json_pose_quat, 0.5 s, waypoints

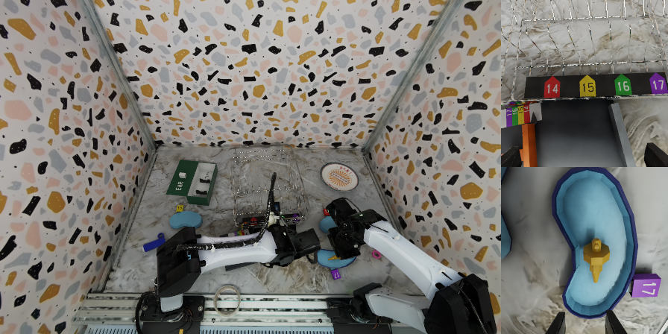R 174 -253 83, 6 -6 -100, -97 -22 -5, 30. L 217 -17 145, 70 6 -71, 9 -100 1, 91. Camera -110 67 870, 64 -1 -77, 1 -100 2
{"right": {"position": [0.174, -0.253, 0.083], "rotation": [0.003, 0.781, -0.623, 0.040], "gripper": 0.030}, "left": {"position": [0.217, -0.017, 0.145], "rotation": [0.015, -0.924, -0.044, -0.379], "gripper": 0.091}}

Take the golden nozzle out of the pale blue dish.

{"right": {"position": [0.162, -0.258, 0.083], "rotation": [0.029, 0.784, -0.619, 0.034]}, "left": {"gripper": 0.092}}
